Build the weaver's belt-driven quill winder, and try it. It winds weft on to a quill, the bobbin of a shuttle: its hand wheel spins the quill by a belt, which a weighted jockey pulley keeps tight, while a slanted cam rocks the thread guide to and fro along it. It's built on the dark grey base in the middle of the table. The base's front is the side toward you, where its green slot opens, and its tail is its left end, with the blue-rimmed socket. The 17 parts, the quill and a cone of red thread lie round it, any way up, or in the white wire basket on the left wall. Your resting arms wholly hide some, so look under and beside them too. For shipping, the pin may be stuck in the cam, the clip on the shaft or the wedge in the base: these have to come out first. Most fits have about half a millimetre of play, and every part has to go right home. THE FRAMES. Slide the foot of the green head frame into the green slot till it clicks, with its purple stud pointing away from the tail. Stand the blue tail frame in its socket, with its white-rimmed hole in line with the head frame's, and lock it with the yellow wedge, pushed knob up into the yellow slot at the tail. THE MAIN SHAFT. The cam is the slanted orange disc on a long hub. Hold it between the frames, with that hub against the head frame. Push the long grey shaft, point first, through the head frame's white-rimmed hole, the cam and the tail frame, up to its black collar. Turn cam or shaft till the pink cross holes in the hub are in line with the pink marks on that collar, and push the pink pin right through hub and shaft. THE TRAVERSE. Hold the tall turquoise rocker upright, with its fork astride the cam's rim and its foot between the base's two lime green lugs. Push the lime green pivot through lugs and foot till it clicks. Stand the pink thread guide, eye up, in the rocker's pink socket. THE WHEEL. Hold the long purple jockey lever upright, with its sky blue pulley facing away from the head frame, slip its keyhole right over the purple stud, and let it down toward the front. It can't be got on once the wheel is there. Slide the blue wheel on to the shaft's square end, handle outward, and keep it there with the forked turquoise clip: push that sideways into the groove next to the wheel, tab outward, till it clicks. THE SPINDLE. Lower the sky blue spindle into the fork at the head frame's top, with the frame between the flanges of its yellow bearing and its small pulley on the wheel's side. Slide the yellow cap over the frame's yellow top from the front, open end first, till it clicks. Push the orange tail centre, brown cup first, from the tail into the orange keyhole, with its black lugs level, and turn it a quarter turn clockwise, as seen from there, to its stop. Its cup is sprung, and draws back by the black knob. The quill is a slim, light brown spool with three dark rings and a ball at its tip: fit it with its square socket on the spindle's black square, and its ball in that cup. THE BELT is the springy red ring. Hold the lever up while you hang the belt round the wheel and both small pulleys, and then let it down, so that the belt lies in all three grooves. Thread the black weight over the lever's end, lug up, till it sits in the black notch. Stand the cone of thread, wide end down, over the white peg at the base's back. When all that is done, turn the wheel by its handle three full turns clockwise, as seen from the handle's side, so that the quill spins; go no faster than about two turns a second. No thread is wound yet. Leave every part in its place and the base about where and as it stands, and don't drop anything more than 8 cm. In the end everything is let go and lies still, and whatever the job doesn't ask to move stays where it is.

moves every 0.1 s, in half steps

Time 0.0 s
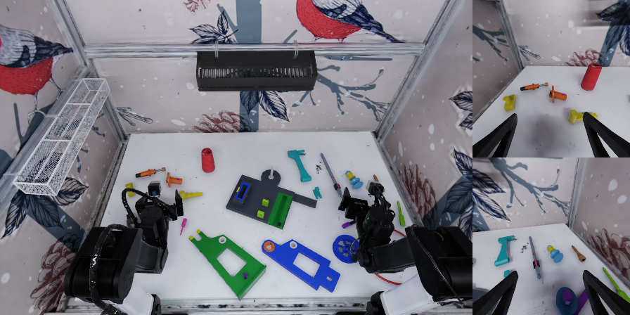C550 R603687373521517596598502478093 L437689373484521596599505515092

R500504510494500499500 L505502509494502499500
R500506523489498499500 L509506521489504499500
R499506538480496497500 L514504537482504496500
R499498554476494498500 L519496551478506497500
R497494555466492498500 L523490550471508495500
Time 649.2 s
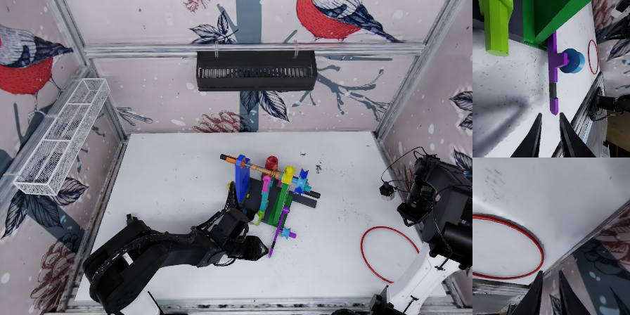C550 R643702353518598488581492558023 L522706329572568514569434469025

R500534460478490504500 L510500493493502498500
R492528466482492506500 L508498494
R487524467483494508500 L506500495
R487522470483494508500 L506500495
R486522468483496508500 L506502495
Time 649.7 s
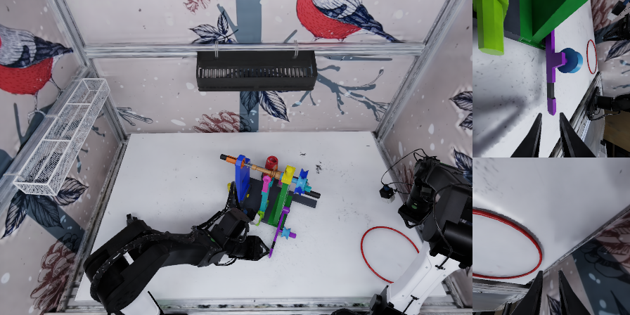C550 R644704353520597487580492560023 L523706329573568512568433470025

R486522468483496508500 L504504495
R487520470485498507500 L500504497
R489512476488498504500
R493504485492500503500
R497498492
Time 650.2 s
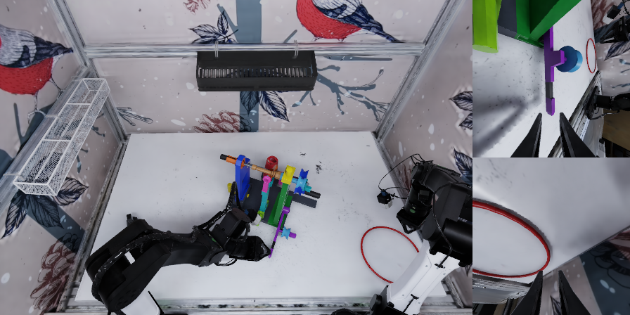C550 R642707349517597481579498561023 L523706328573568511567432470025

R498498497
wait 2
R501498504
R501498504
R501498504
R501498504
R501498504
hold
R501498504
R502508503500498500494 L507506500501498502500
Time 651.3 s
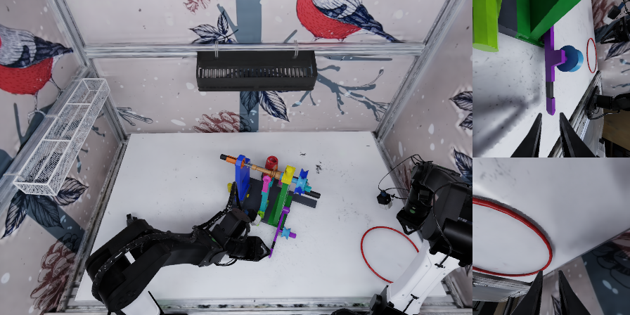C550 R642707348517596480579499561022 L523706328573568511568433470025

R503516500500494500494 L514512502502496503500
R503526500500492500500 L521518504502494503500
R503532500500490500500 L523516510504492502500
R503528498498492501500 L518506514507492500500
R504528495498494501500 L516500518508492497500
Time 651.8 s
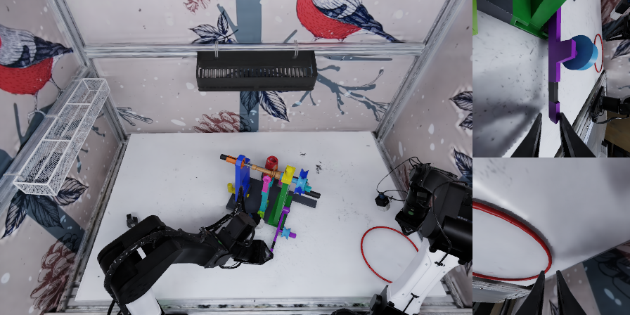C550 R642710349516596479577501564018 L526710327570571510570435472025

R505526496 L516498518508494497500
R504526495 L517502515506494498500
R502524493 L514500512506496498500
R502524493 L514500512505496496500
R502524493 L514502512505496496500
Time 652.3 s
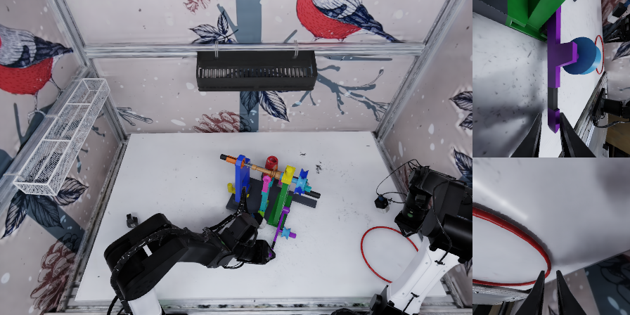C550 R643713349516596480577501564018 L528712328570571511570435472025

R502526493 L515504513505496496500
R502522493 L513500510505496496500
R502516496 L510496510508496497500
R502512496 L507494510506496498500
R501510494 L505494509506496498500
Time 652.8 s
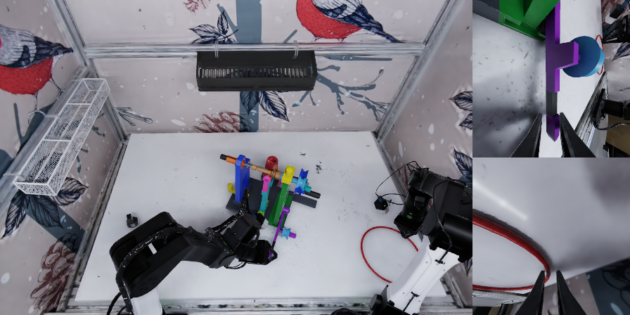C550 R643714348517597480576500564018 L529713328571570511570434471025

R500510493 L503496510505496496500
R500510493 L503496510503496498500
R501508494 L503496508
R500504497 L501500504
R500504497
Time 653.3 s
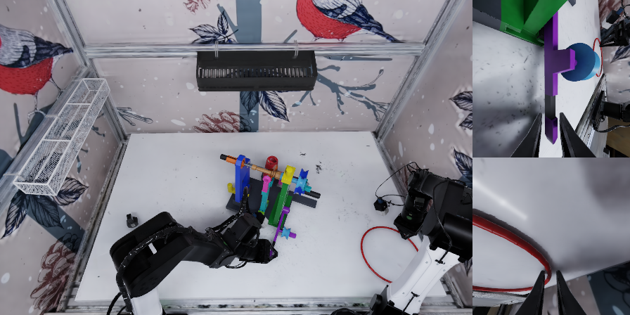C550 R643715348516597480576501565018 L530712329571569513569434472025

R500504497
R500504497
R500504497
R500504497
R500504497
R500504497
R500504497
R500504497
R500504497500500500488 L499500498501500502489
R500504497502500499488 L499500498501500502489
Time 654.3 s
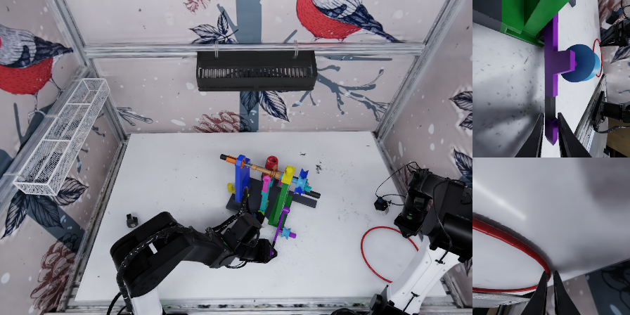C550 R644715349518596481576499565008 L530712329571569513570434472017

R497504492498500501495 L499500498500500500494
R494504492
R494504492
R494504492
R494504492498500504506
R494504492
R494504492
R494504492
R495504491
R495504491
R495504491
R495504491
R495504491
R494504492
R495504491
R495504491
R495504491
R493490490
R493476490
R493458490
R493440490
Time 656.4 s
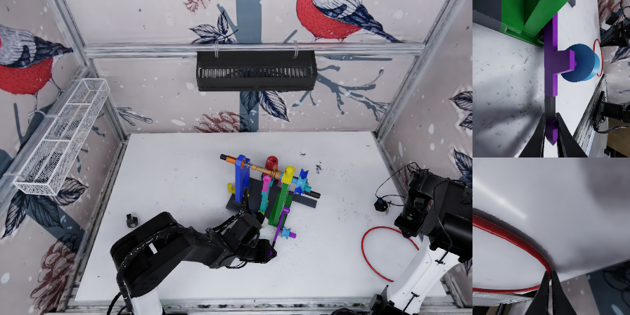C550 R643715347517596479576501566005 L530712329571569514569434471015

R496424495
R499408506
R502410509506502498500
R498418504
R496440501
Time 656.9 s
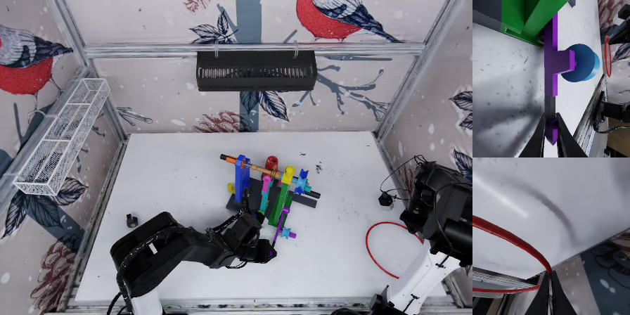C550 R643705347517596478576502565005 L530712329571569514569434471015

R496454498
R497462502
R499464506506502498500
R502464509508502497500
R502464509508502497500
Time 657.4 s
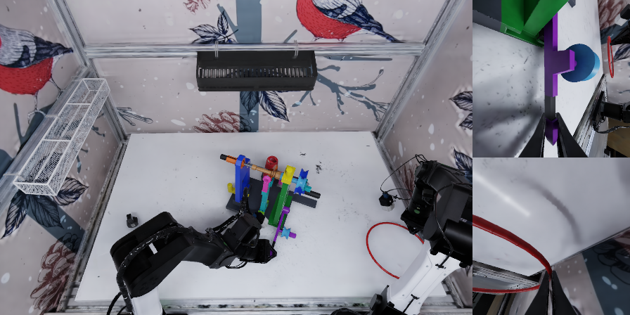C550 R643704346516596477576503565005 L530712329571569514569434471015

R502468509508502497500
R499478506
R497492502
hold
R498504501
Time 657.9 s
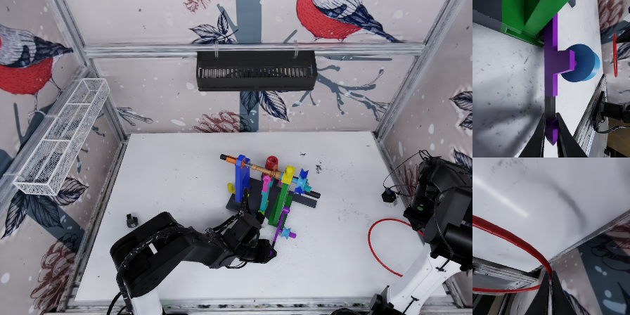C550 R643700347517596479576500565005 L530712329571569514570434471015

R498504501
R500504503
R500504503
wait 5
R483494513509498505500 L495484504494498495500
R464486525517496509500 L491470505486494488500
R434470546533494517500 L496444505473484481500
R409456559548490523500 L502426506461476475500
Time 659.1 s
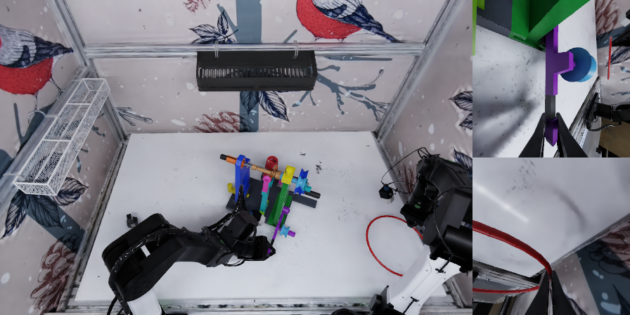C550 R638698351512598488575499566005 L528708330573567513568430479015

R383444577566482533500 L509416511452466474500
R369440588576476540500 L512410516448460475500
R362438603586466543500 L519412521446456479500
R361434614593458542500 L518416527445452481500
R367424612599450537500 L519422531446450489500
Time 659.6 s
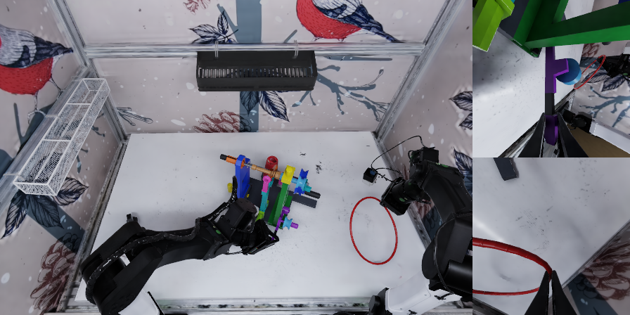C550 R615687365489594533566483573005 L531692333577562515559421516015

R372410609604442534500 L516424538447446493500
R374394592608436526500 L516430543450444498500
R374380576611432520500 L514436545454444503500
R374370546612428515500 L513446543459448506500
R374362523614424511500 L513456543462452509500
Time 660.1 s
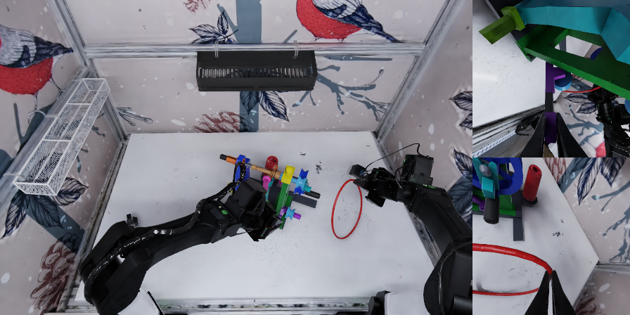C550 R593673376457560568546450573005 L533680342570567522548432556015

R380364494610424506500 L515470536467460510500
R384368471608424500500 L516474533472466509500
R399386454599432497500 L512482529477472510500
R412400444589440495500 L513486523480478507500
R431422447574450494500 L512492519485482507500
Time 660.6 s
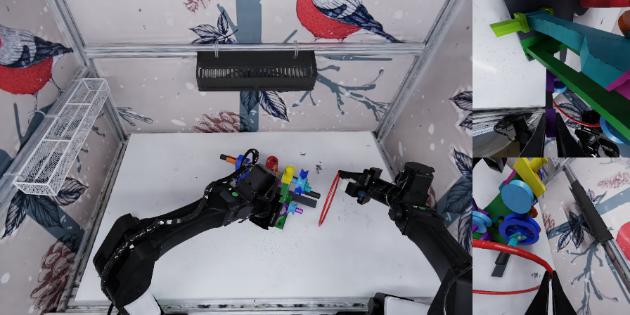C550 R575656371429522567523418552005 L535675347562575524539444573014

R445436451562460492500 L511496517488486507500
R463456465545472493500 L510500513492490506500
R476470475532482496500 L510504510495494504500
R486480485522490496500 L509506508
R489488489516494498500 L510506510
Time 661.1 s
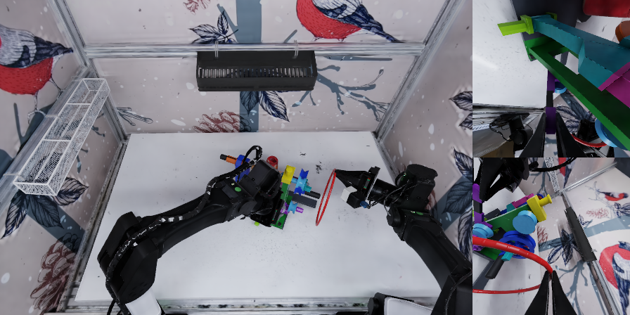C550 R570650367421511560516409539005 L535674348559577523536448578014

R490492490513496497500 L513504510
R491492492513496497500 L511504511
R492492493510496497500 L510504510
R498492497509498498500 L508502507
R499496498 L505498504
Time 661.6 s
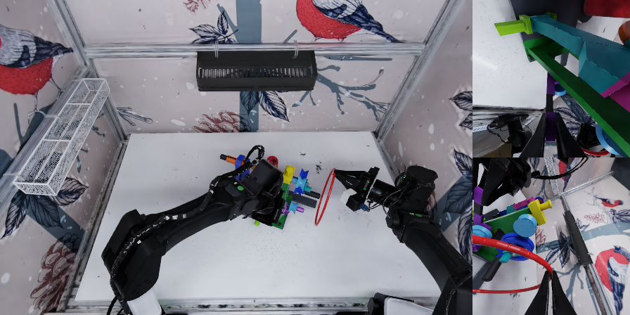C550 R569649365420509559515407534005 L536675349559578523536449578014

L504496502
L504496502
L503496500
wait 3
R488506504497502500500
R476508508497504500500
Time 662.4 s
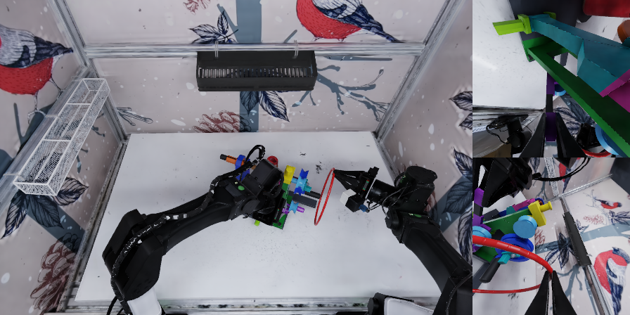C550 R567649365419508558514407533005 L536675349559578523536449578014

R465510514497508500500
R466510521498514501500
R465504530498514501500
R464500535500514503500
R478498534500512503500
